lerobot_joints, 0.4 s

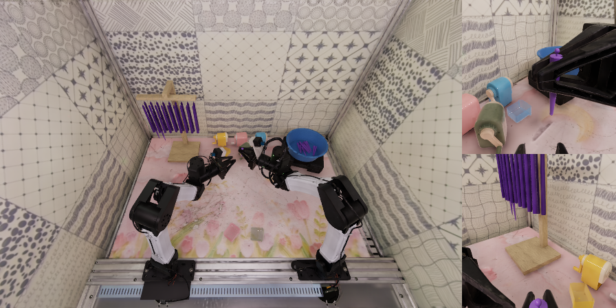R joints 27 106 61 44 -30 -1, 435 9 231, 55 83 -2, 83 -55 -1, 8. L joints -20 104 46 55 36 2, 413 54 189, 57 -82 -3, -82 -57 2, 22. Camera -119 61 881, 63 0 -77, 0 -100 0
{"right_j1.pos": 26.8, "right_j2.pos": 106.1, "right_j3.pos": 61.0, "right_j4.pos": 44.2, "right_j5.pos": -30.0, "right_j6.pos": -0.6, "right_grip.pos": 9, "left_j1.pos": -20.2, "left_j2.pos": 103.9, "left_j3.pos": 45.9, "left_j4.pos": 55.4, "left_j5.pos": 35.6, "left_j6.pos": 1.6, "left_grip.pos": 23}

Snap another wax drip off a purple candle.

{"right_j1.pos": 11.2, "right_j2.pos": 100.4, "right_j3.pos": 59.7, "right_j4.pos": 35.1, "right_j5.pos": -32.0, "right_j6.pos": -1.8, "right_grip.pos": 0, "left_j1.pos": -4.9, "left_j2.pos": 101.7, "left_j3.pos": 38.6, "left_j4.pos": 61.2, "left_j5.pos": 31.1, "left_j6.pos": 1.2, "left_grip.pos": 24}
